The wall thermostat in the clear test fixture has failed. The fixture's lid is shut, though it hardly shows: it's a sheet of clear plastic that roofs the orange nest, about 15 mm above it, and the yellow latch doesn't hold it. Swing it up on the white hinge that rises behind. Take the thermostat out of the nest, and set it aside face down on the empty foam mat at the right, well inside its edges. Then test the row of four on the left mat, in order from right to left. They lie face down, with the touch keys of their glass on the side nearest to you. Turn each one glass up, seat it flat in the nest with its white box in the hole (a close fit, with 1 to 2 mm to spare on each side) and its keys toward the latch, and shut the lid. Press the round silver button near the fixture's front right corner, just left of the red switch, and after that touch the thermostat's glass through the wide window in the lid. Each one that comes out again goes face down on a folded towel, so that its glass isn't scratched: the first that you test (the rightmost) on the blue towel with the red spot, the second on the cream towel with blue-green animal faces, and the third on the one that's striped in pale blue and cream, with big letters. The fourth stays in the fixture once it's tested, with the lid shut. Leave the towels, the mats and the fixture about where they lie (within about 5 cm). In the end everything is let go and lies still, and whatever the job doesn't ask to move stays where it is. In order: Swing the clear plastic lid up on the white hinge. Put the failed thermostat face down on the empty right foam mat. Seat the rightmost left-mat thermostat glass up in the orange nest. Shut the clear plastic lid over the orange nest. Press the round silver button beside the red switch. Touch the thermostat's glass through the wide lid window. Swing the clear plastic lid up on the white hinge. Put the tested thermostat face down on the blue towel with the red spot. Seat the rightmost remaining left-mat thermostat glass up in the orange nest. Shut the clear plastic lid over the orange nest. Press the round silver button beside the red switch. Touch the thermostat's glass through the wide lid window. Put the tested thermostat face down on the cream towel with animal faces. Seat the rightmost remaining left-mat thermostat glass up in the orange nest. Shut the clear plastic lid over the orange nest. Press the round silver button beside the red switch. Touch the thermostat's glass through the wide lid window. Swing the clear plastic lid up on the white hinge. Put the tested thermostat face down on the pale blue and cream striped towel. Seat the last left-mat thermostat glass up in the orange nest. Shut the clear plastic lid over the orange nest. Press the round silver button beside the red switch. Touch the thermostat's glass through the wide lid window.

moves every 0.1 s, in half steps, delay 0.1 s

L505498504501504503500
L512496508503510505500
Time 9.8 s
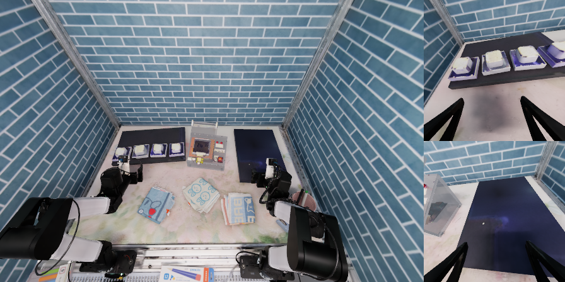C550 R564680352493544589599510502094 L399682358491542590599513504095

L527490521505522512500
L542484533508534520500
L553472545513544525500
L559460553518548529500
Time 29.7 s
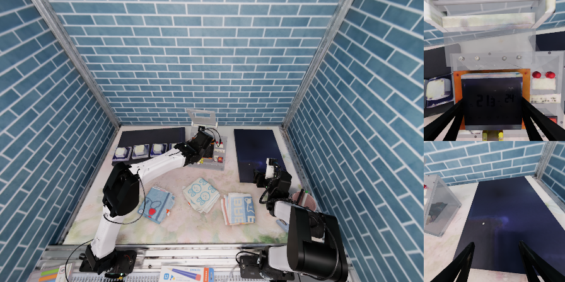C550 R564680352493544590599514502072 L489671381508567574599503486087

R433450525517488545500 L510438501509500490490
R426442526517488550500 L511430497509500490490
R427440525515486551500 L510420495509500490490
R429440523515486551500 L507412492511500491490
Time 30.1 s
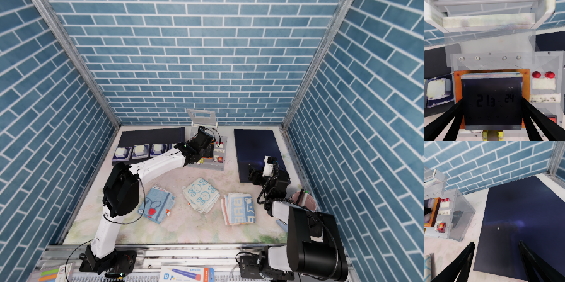C550 R554675354480536591594534507072 L488671381508567573599504486087

R434438523513486550500 L505396485512500489490
R432438520512484548500 L504380476512500489490
R434438516510484547500 L503368465511500485490
R435438513510482547500 L500358460511502480490
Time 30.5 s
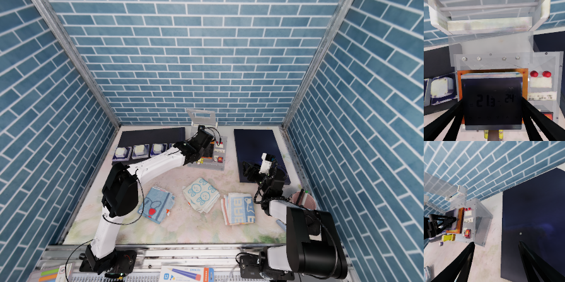C550 R545669356468526591583554514072 L488667380508568573599504486087

R436442511509482545500 L500374456507506466490
R434442508507480544500 L498398455503510457490
R436442504505478544500 L497430451498514447490
R436440502503478543500 L506446456496518440490
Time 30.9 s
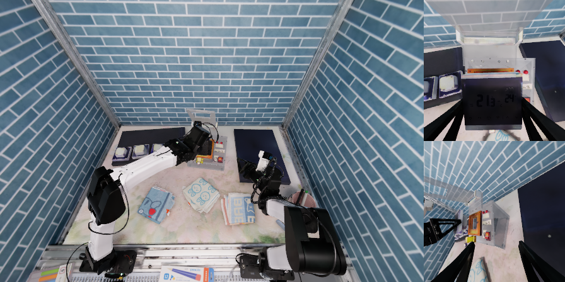C550 R536663356456517588568570520072 L487657372519567572598491483087

R437440499502478540500 L510446463496518434490
R436444496502476540500 L515432467499520430490
R437444492500476540500 L519420468501520427490
R438444490500474540500 L521410467503522425490
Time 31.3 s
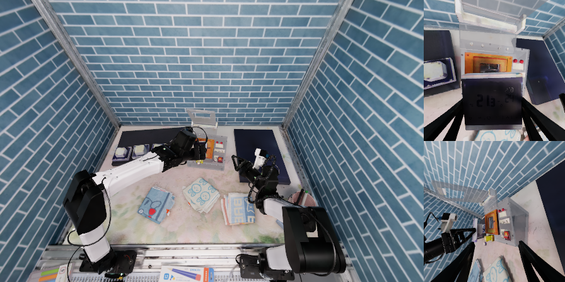C550 R528658355445509583551582525072 L484661366537567565593467481087

R437444488498474539500 L518406470504522423490
R437444486496472539500 L516408470504524423490
R439446482495472536500 L512406470505524426490
R441448481495472536500 L511404468505526426490
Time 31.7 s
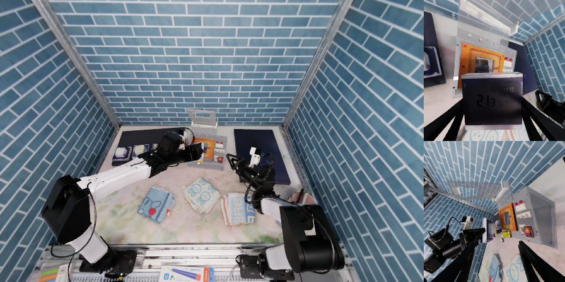C550 R519652353435501576532591526072 L481659363557557559579441481087

R442450477493470534500 L509400467508528425490
R442450477491470533500 L507396466508528425490
R440450478492472531500 L505394464508528425490
R437454482493474527500 L504390461510528425490
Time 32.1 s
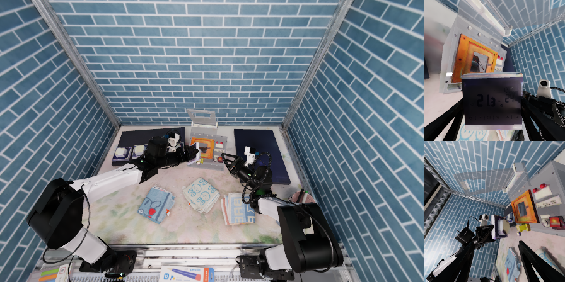C550 R511647349426494567514596524072 L478658360574542553558420482087

R433462493495480522500 L503388459511530426490
R432468501497484516500 L499388458511530426490
R433472512501490511500 L497388457514530431490
R443476519502498507500 L498396460515528440490
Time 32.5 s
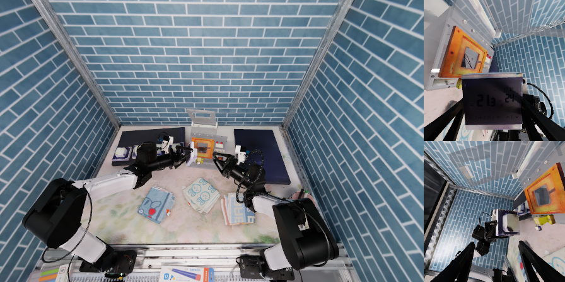C550 R500644347419490558504598521072 L476653358586520548531406484087

R453480522503502505500 L502410463514526450490
R472486520503506505500 L504430468514522464490
R477490520501506503500 L504444468513518473490
R479492519 L501450471514516477490
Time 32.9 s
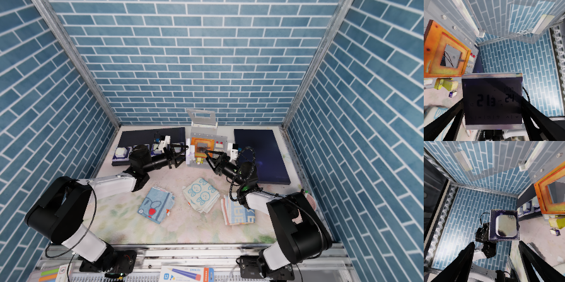C550 R494642349419489558502598521072 L475647356590504543512402483087

R475488517 L500456473513514481490
R475490517 L497462476512512483490
R478496516 L497464476511510485490
R482498515 L499466477512510489490
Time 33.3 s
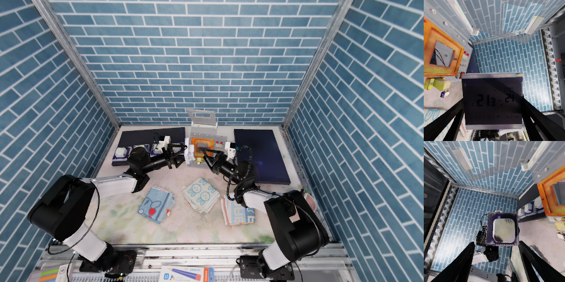C550 R491641350420488558501597522072 L475645355591498541505402482087

R483498513 L500468479511510491490
R481496515 L500468481513510492490
R481496513 L500472481513508494490
R486496512 L500474481513508494490
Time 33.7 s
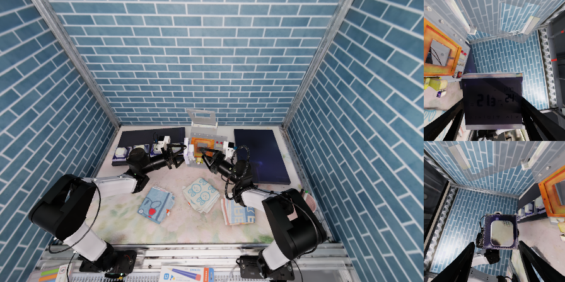C550 R489641351420488558501598522072 L475644354592495540503402482087

R491498510 L501476484510506495490
R493498508 L502480488508504496490
R493498508 L500486494505502497490
R493498508 L499490496
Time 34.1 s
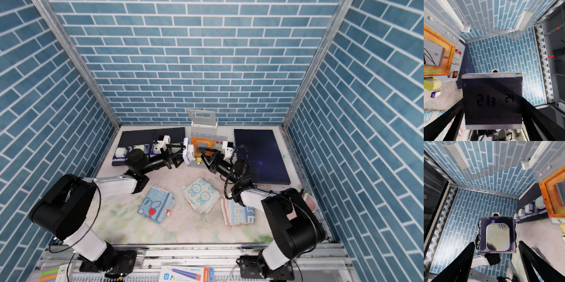C550 R489641351420488559501598522072 L475642353593492537500402478087

R494498506 L499492497
R497498503 L498494499
L500494500
L500494500
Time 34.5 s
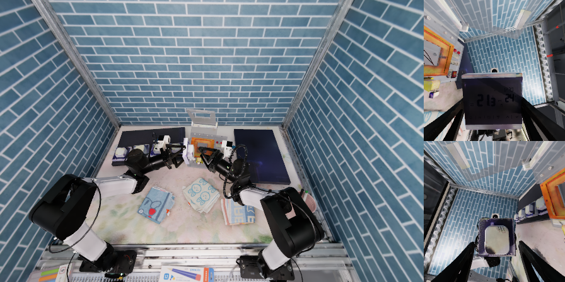C550 R488641352420488559502597522072 L475642352593491537500403477087

L500496500
hold
hold
hold
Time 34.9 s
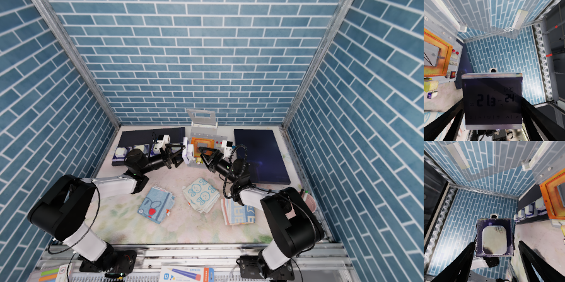C550 R488641352420488559502597522072 L475641352593491536500403477087

hold
R490498499
R484496499
R466496500
R457498503
R456504505
R462506507
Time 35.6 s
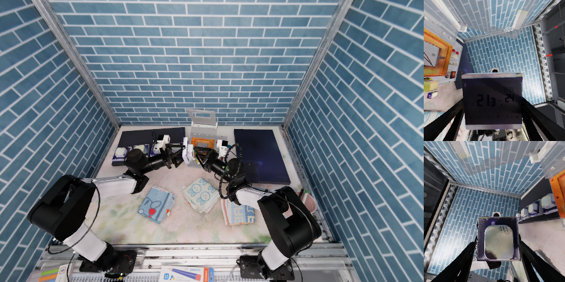C550 R481639351419487557501597523072 L475641352593491537500403477087

R479508508
R491506508
R500504506498504499460
R503504505500502500460
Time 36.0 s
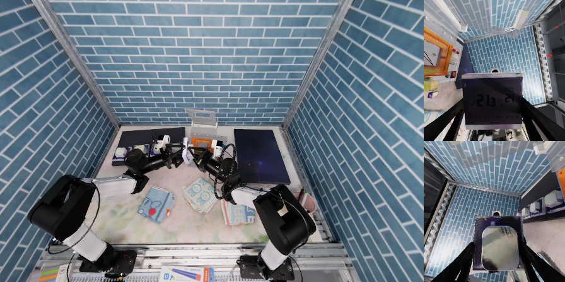C550 R478641352420489559502598522053 L475641352593491536500403477087

R501500503502502501460
R502496501502502501460
R502496501502502501460
R501498503502502501460
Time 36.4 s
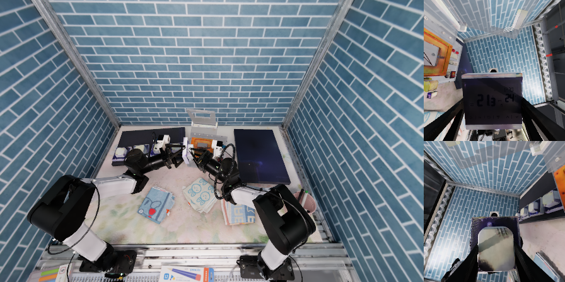C550 R478641352420489559503598522050 L475641352593491536500403477087

R502496501
R502498501
R502496501 L499502502499500502514
R502498501 L499502502499500502508
L500502500499500502507
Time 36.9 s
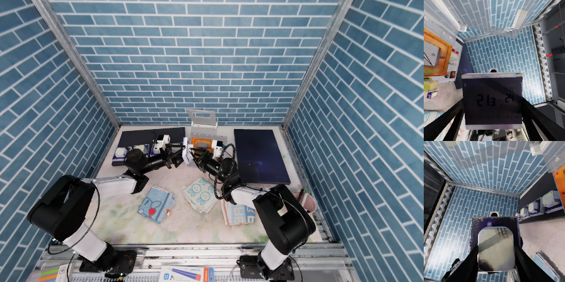C550 R478641352420489560503598522050 L475641352593491536500403477093

R503494499
R501492496
R501492496
R501492496
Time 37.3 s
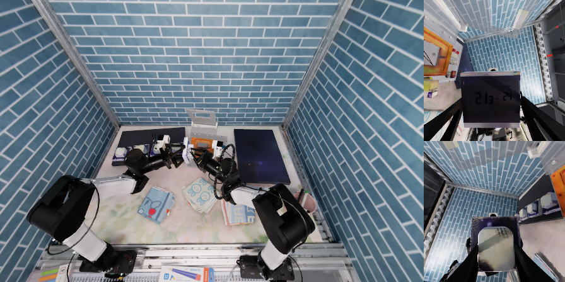C550 R478641353421490560504598522050 L475641352593492536500403477094

R501492496
R508492496 L494500500
R514492496 L487500502
R535492497 L470500503
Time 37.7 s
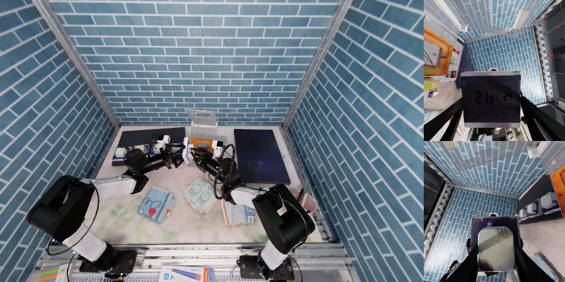C550 R478641353421490560504598522050 L475641352593492537500403477094

R552492496500498500490 L454502504499500502500
R576492499499500491490 L448508506498498512500
R589488504497502482490 L449514507498496520500
R568486497500498481490 L466522502495500522500
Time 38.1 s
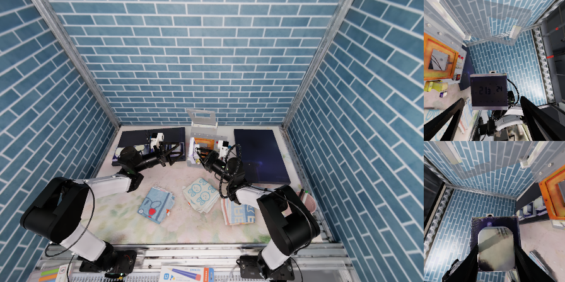C550 R488642355422493562507598520050 L466639355591494541505403476094

R564494496496496473490 L472534508493500527500
R566510498492496466490 L474540517491498533500
R567516501489496463490 L472536520493496535500
R578504506491498461490 L469534519494494538500
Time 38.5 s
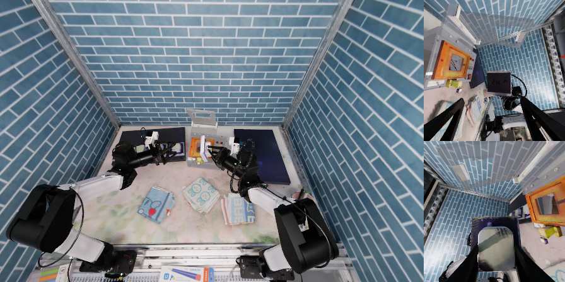C550 R501642356423504564520596518050 L461642358590507543519404477094

R578498506491498461490 L469538519493492540500
R573500501491496463490 L469544519491492539500
R577504498490496461490 L467548523489490541500
R577508496488494460490 L469550524491488541500
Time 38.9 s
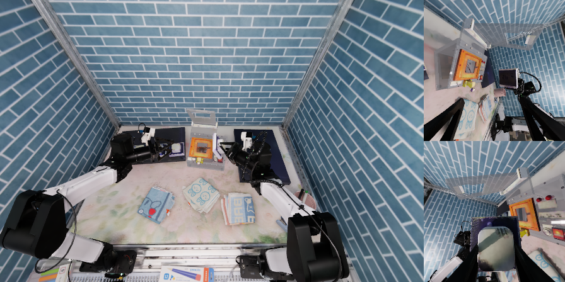C550 R514641360428519566538591515050 L457644361586523546536409479094

R573508494487494462490 L471548524491488539500
R576506493487494462490 L473552525491488541481
R576512493487494462490 L476556530490488543481
R570520493486494466490 L477560531489488541490
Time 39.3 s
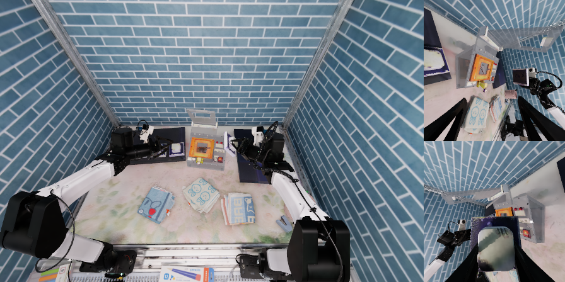C550 R528639362435534568556582512050 L453646365577538551553417481076

R572534498482496465490 L483570532488486542500
R573546503479496462490 L488578530486486544500
R568542503480498464490 L493570527487488540500
R569544508483500463490 L494568532489488541500
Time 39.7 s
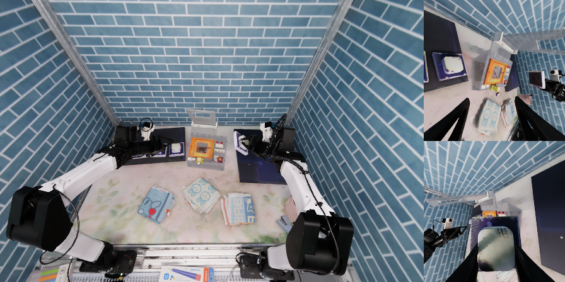C550 R540642366443549566571570508050 L452651370565552554569429486076

R571548508483500463490 L493568534490486543500
R564546510484500465490 L496564532491488539500
R567552515484502465490 L496566530491486541500
R565556519484502465490 L494568532490486543500
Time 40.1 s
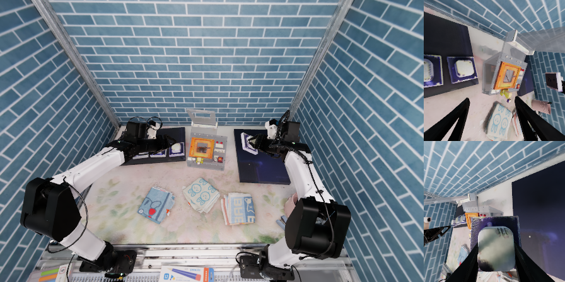C550 R551648370455561565583556504050 L452657374553564556581442490076

R563552520486502466490 L494564532491486541500
R565556525486504466490 L492568531491486541500
R565556525486504464490 L489570528490484543500
R563554525488504465490 L487568527491484541500
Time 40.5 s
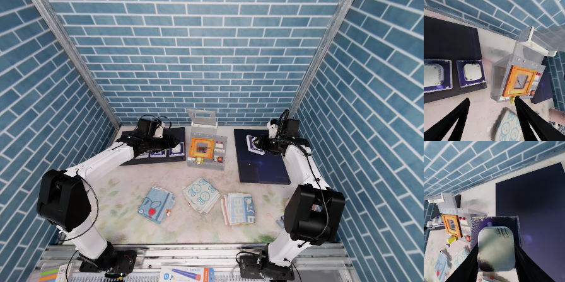C550 R560656375468571562592540501050 L453662379537572558590457495076

R562562524487504462490 L487572527490484543500
R558570521488506460490 L483574526491484548500
R551562519490506465490 L482570522490484543500
R538568512492506466490 L481570519490484543500
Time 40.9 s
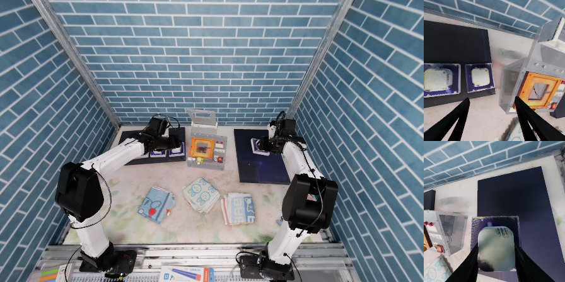C550 R568667379484579559598522497050 L453668384520578559597475501076

R523572506492506466490 L480568517491484541500
R511578499492504468490 L480564517492486537500
R504582495489502475490 L480560510493488534500
R506574496491502482490 L482554505493490529500
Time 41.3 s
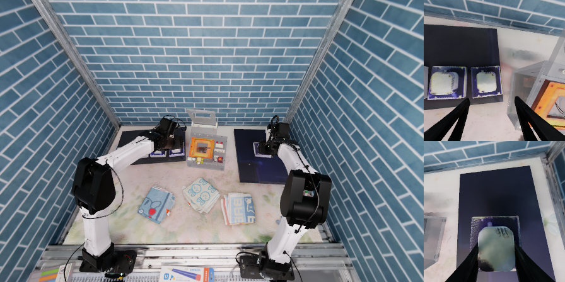C550 R570676380498582558600506495050 L452673387505581559599490506076

R508558496494504487490 L484548505492490525500
R506548496496504492490 L489540503494492519500
R501542496 L490538499493494515500
R497540495 L489536494492496512500
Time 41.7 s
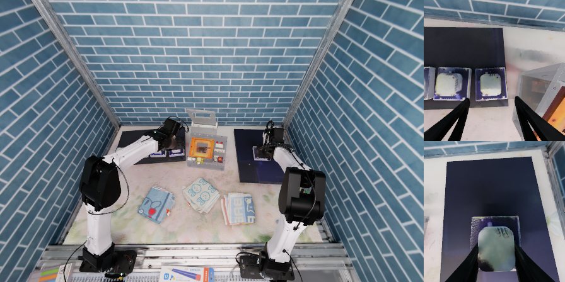C550 R572682380503582558600501494050 L451675388498581559600497508076

R496538492 L493536496492496510500
R494538492494500500490 L495536496493496508500
R495538490493500502490 L494536498493496508500
R495538490493500502490 L495534496494498506500
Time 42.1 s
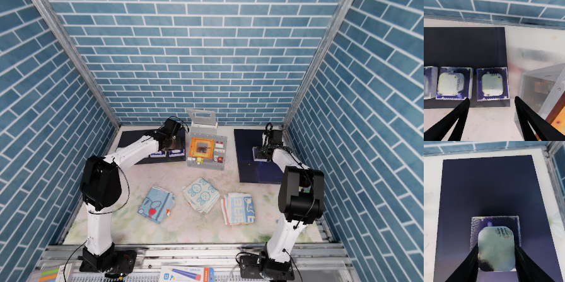C550 R572684381504581559600500494050 L450677388495582558600499509076

R494536487491500501490 L497520497497498503500
R494532487491500501490 L499504497
R494528487491500501490
R495526488493500502490
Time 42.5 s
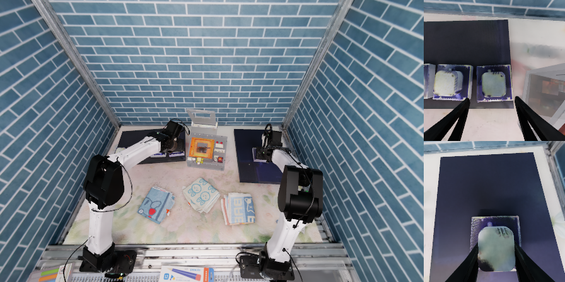C550 R572686381504581559600500494050 L450679388493582556600502510076

R494526487491498501490
R494526485491500503490
R494524487491500503490
R495516488493500502490
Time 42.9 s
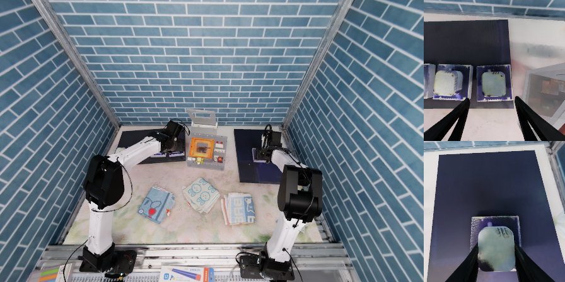C550 R572687381504581558600500494050 L450680387493583556600502509076

R495514488493500502490
R495514488493500502490 L501494503
R495514488493500502490 L501492503
R495514488493500502490 L501492503
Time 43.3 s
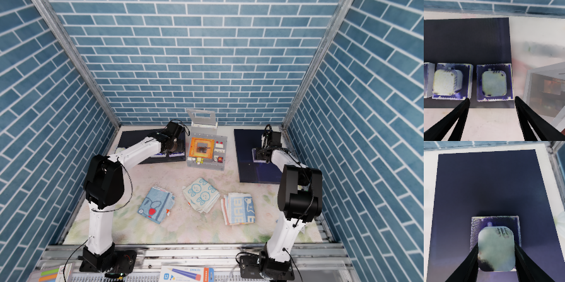C550 R572687381504581558600500494050 L450680387493583556600502510076

R495514490493500502490 L501494503
R495514488493500502490 L502494501
R497512491493500502490 L500494500
R497512491494500500490 L500494500
R497512489 L500494500
R497512491 L500494500
R497512491 L500494500
R497512491 L500494500
R498510493 L500496500
R498510493
R498510493
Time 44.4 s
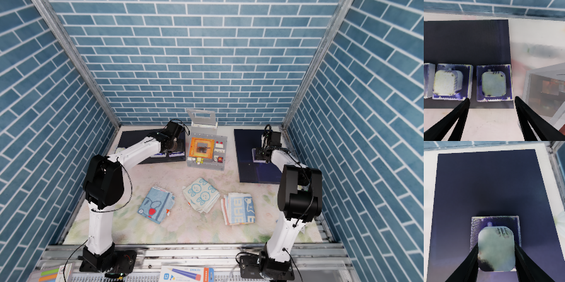C550 R572687381504581558600500493050 L450679388493582556600501510076

R498510493
R498510493
R498508493
R498508493 L502510507
R498508493 L504518514
R498508493 L504530520497498501500
R498508493 L502542526
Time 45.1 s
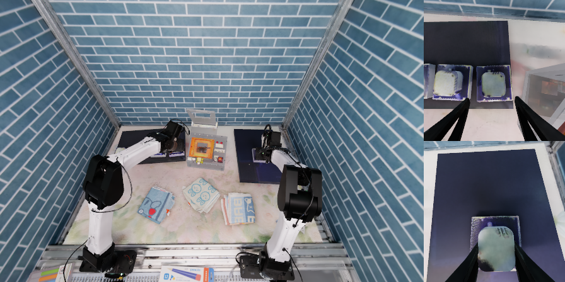C550 R572687381504581558600500493050 L450679388494582557600501510076

R498508493 L503550528
R498508493 L500550519
R498508493 L499548516
R498508493 L498540518
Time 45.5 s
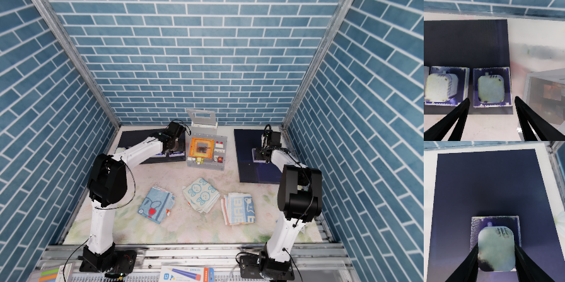C550 R572687381504581558600500493050 L451682390493582556600501510076

R498508493 L499542523
R498508493 L497544522
R498508493 L498544520
R498508493 L496540518
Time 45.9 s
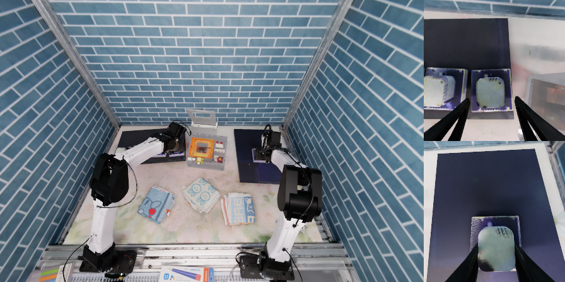C550 R572687381504581558600500493050 L451685391493582557599501510076

R498508493 L498538518
R498508493 L499536516
R498508493 L499534515
R498508493 L500532513
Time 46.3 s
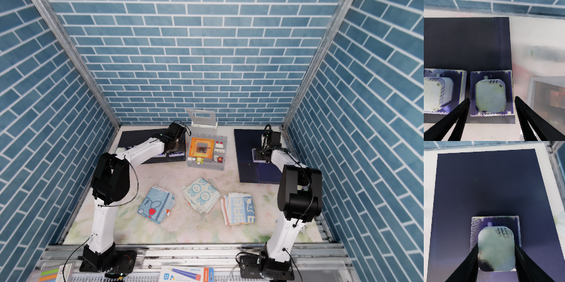C550 R572687381504581558600500493050 L451686392493582557599501511076

R498508493 L498530512
R500508494 L498530512
R498508493 L499530510
R500508494 L498526508
